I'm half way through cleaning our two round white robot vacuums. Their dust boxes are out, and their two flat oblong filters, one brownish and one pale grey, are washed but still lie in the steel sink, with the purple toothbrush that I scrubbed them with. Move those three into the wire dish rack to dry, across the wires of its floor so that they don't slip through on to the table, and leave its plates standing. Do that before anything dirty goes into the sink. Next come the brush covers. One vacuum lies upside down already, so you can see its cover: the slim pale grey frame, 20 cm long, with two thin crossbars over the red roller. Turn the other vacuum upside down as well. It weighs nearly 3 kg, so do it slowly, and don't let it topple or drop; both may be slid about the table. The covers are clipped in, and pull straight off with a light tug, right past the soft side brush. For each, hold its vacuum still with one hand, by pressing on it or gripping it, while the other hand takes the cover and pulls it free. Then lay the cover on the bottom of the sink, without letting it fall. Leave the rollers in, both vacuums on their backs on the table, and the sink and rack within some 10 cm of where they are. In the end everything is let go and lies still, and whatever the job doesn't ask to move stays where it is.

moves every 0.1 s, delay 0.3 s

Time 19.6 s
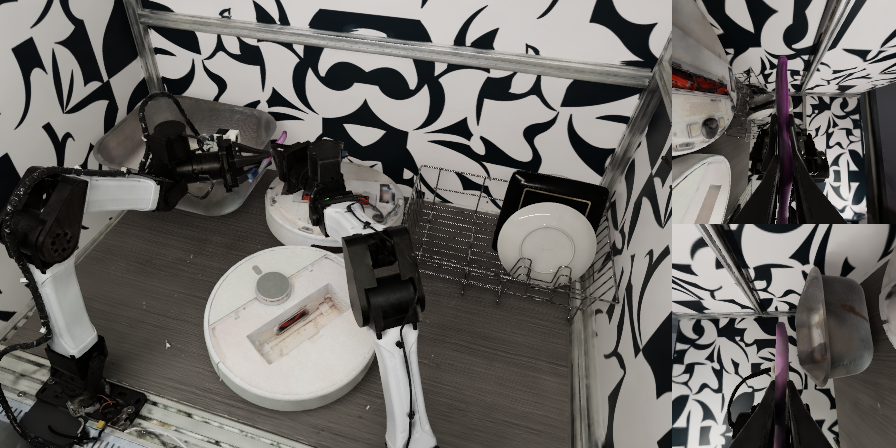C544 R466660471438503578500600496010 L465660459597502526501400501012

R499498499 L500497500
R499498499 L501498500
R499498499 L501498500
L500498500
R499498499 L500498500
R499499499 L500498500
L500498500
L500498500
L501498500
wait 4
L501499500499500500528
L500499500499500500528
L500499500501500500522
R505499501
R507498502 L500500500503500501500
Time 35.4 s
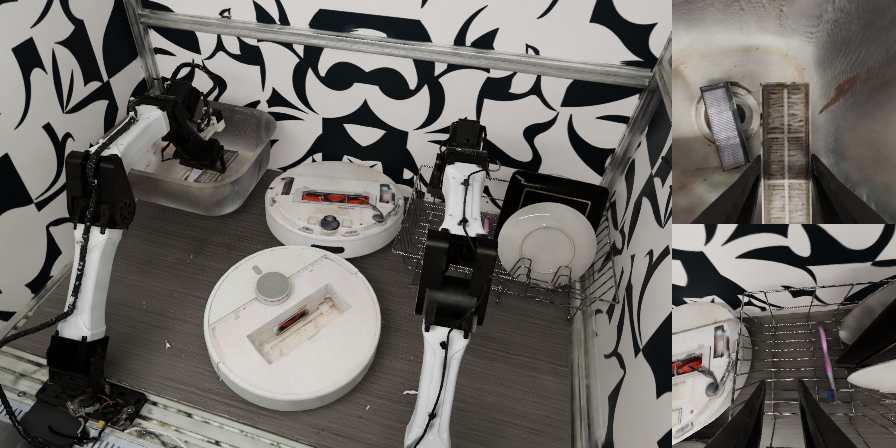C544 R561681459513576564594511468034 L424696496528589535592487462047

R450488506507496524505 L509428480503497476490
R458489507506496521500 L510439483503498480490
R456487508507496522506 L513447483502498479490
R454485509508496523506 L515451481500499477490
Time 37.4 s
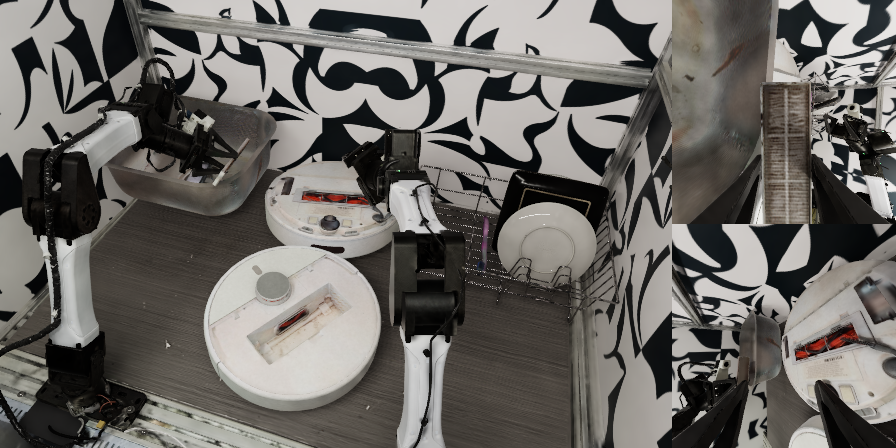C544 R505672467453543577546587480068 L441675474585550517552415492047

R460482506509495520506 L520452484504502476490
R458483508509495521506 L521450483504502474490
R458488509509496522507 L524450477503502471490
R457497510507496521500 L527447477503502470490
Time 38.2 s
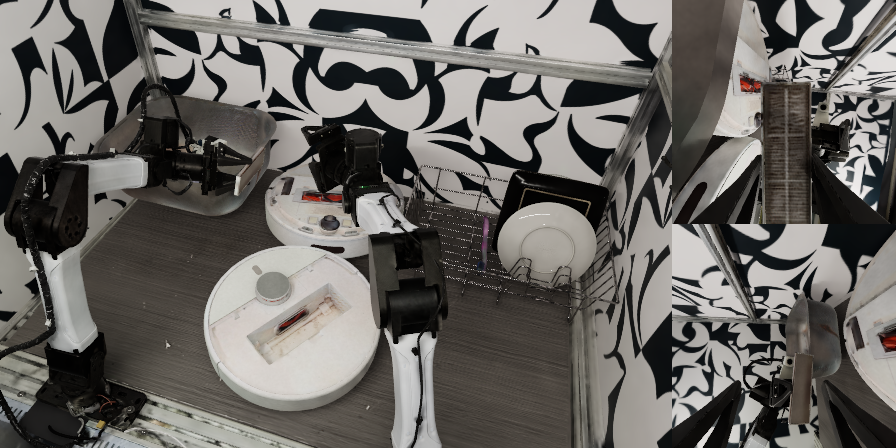C544 R481659470439510578509599494082 L454674465597517514516402512046

R494513506502499503500 L515461485511500491490
R494516506 L511464488510499493490
R495518507501499501500 L507466491511498494490
R494518506 L505467492511498494490
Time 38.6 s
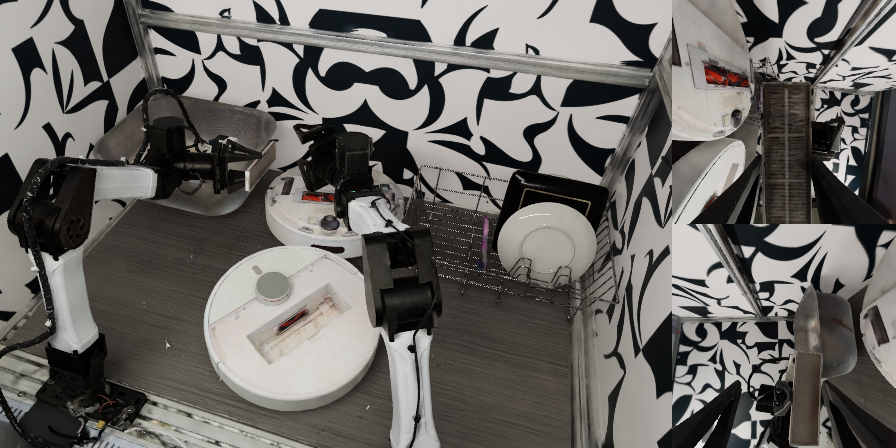C544 R480657470438505578503600496082 L461669463599509512507401511046

R493517506501499501500 L505468492510498494490
R493516505 L505469491510498494490
R492516505 L505470491510498494490
R493516505 L502471492510498495490
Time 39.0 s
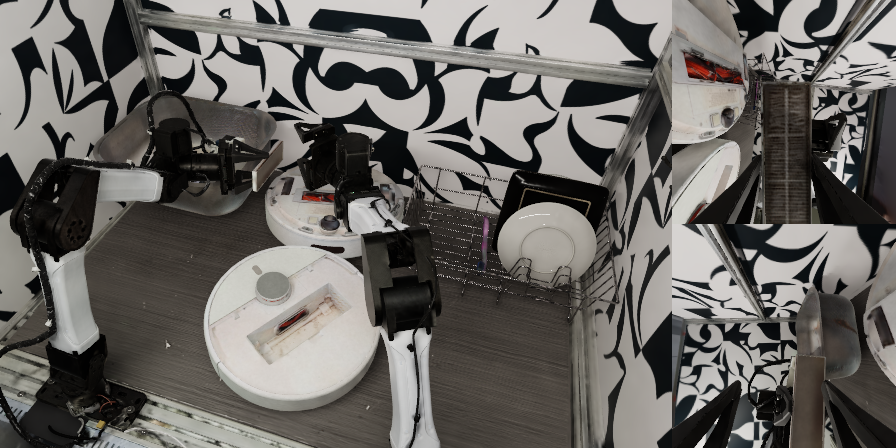C544 R480657471439504579501600496082 L464668462599507513506401511046

R494517505 L499471494510498495490
R495517505 L498471495510498495490
R495516504 L497471495511498495490
R496515503 L497471494511499496490
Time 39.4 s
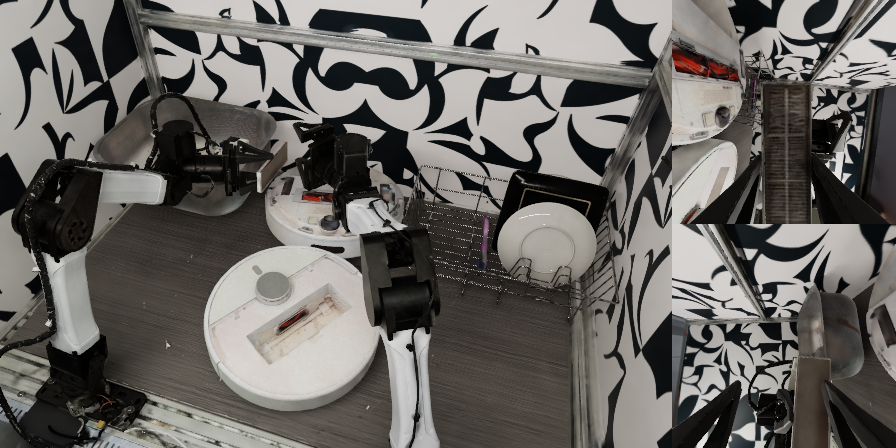C544 R479657471439503579500600496082 L466667460599506512505401511046

R496509501 L497472494510499496490
R498501499 L497473494510499496490
R499499499 L498478496508499497490
L499488498505500498490
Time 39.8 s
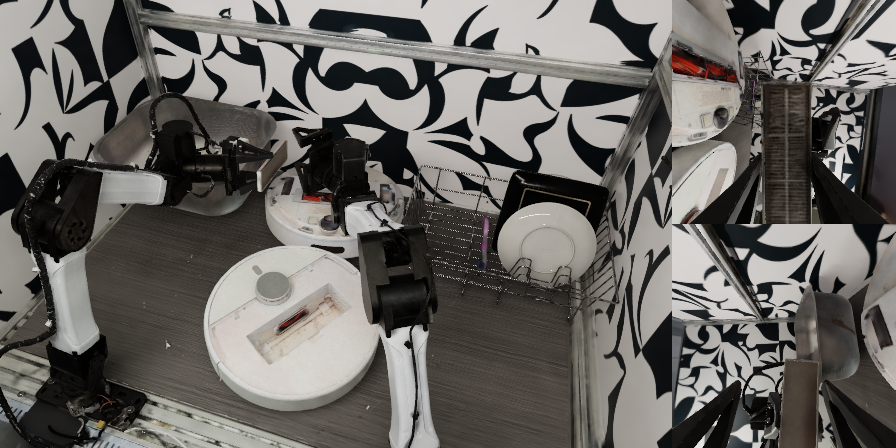C544 R478661472439504579500600495082 L466666460599505513504401509046

L500498500
L501503501
L501504501
R500502500 L501504501
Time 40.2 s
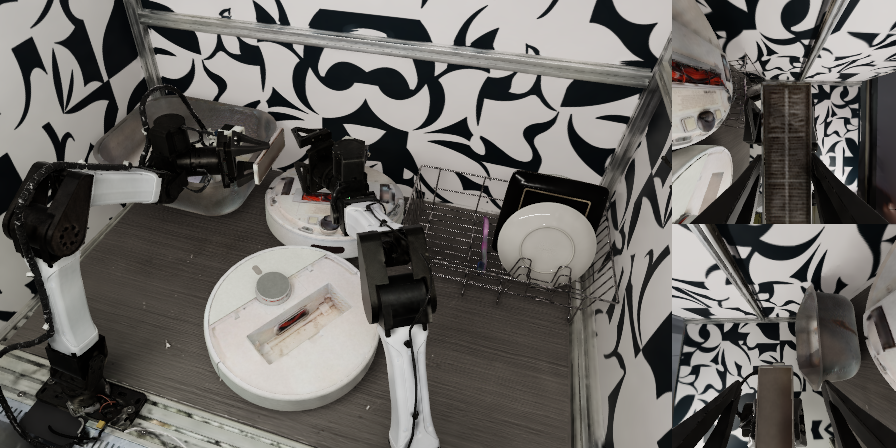C544 R478660472439502579501600498082 L465659459599500514500400501046

L501504501
L501504501
L501504501
L500504501
L500504501
L500504501
L500504501
L500503501
L500503501
L500503501
L500503501
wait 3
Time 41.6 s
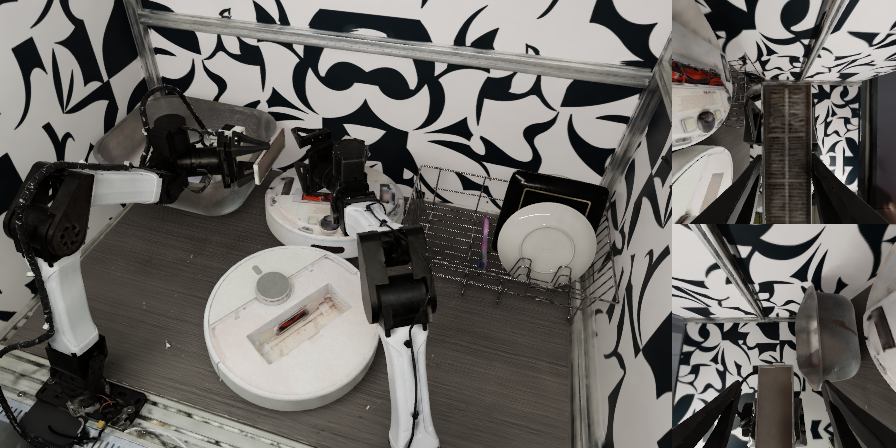C544 R478660472438502579501600498082 L465660459599501514500400501046

hold
hold
hold
R493500497
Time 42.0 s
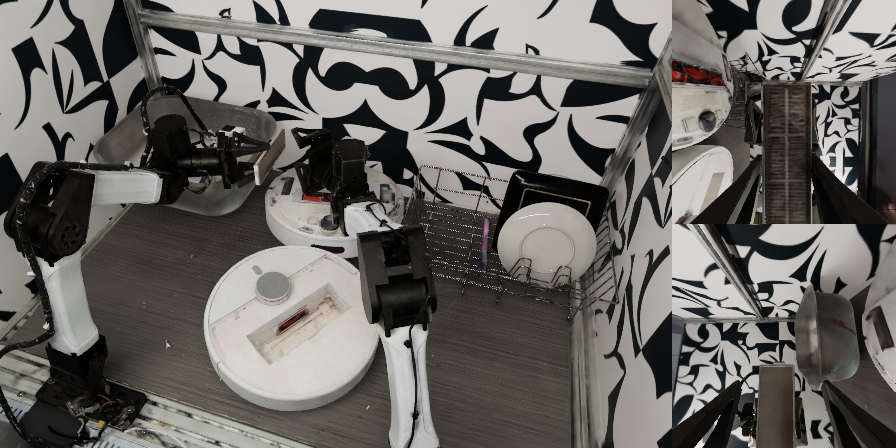C544 R478661472438503579501600497082 L465660459599501514501400502046

R487499496
R482499495
R485497496
R490496497
R495496499
R495496499
R494496499
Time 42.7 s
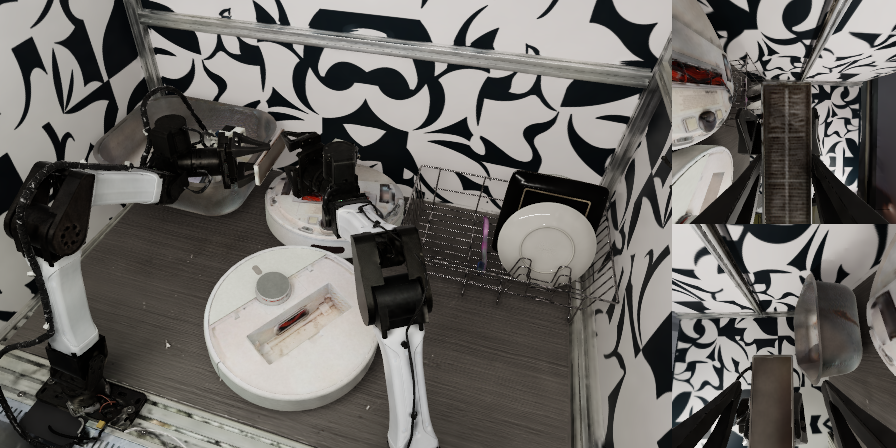C544 R471662470436504577501600496082 L465660459599501514501400502046

R491496498
R491495498
R495495499
R499495500
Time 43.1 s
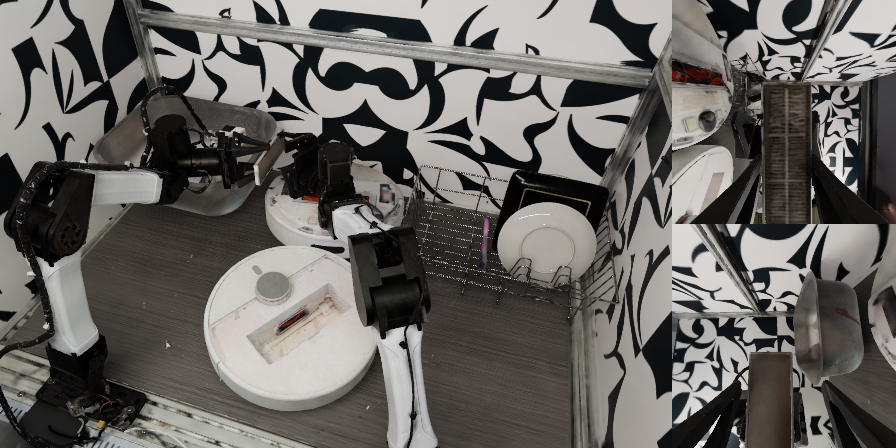C544 R469662470436504577502600496082 L465660459599501514501400502046

R502495501
R502495501501502501460
R502495501501502501460
R502496500501501501471
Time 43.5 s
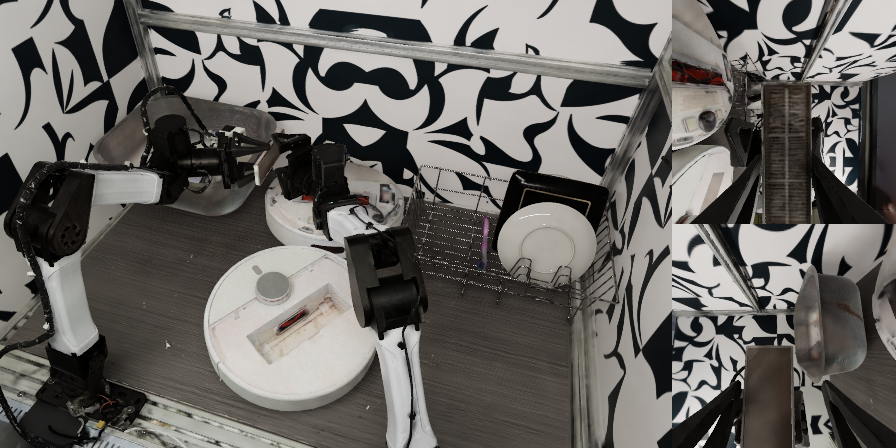C544 R468662469436504577502600496082 L465660459599501514501400502046

R501500500499501500488 L500493500503499499490
R501500500499501500489 L500493500503499499490
R501500500499501500489 L499494500503499499490
L499494500503499499490
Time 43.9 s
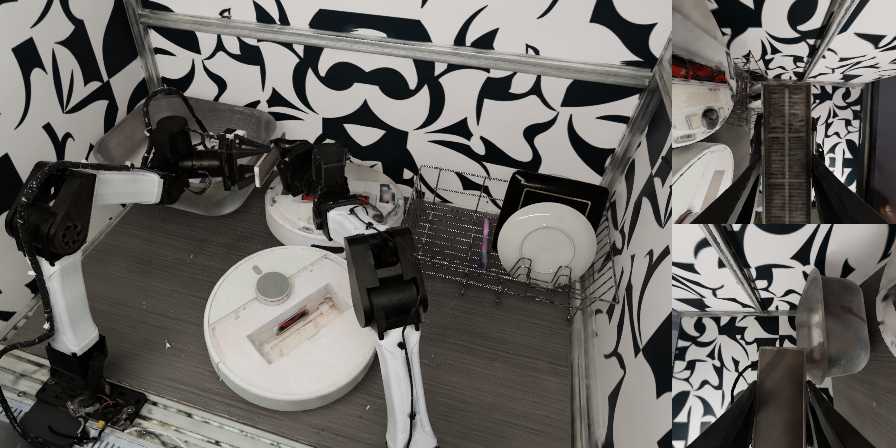C544 R468661470437502578501600498047 L465662459599502513502400504046

L499494500503499499490
L499494500
L499494500
L499494500
L500494500
L500494500
L499495500
L499495500
L499496499
L500496499
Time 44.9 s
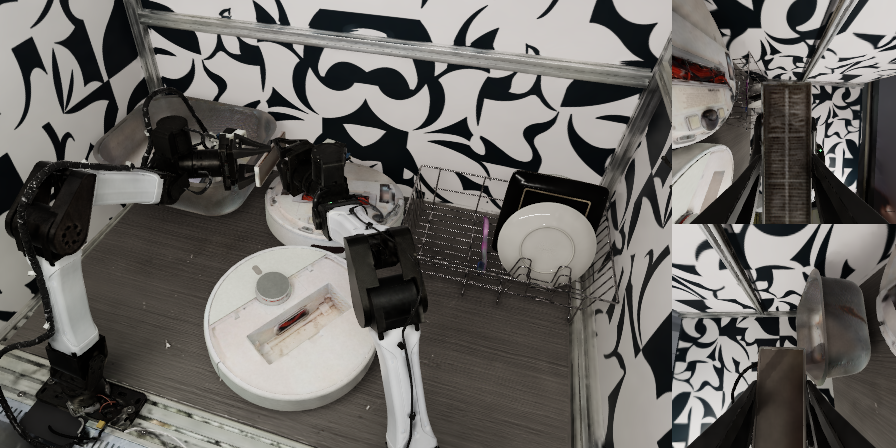C544 R468661470438502578500600498047 L466661459599502513501400504046

R500502499 L500496499
R500502499 L500496499
R500502499 L499497499
R500502500 L499497500
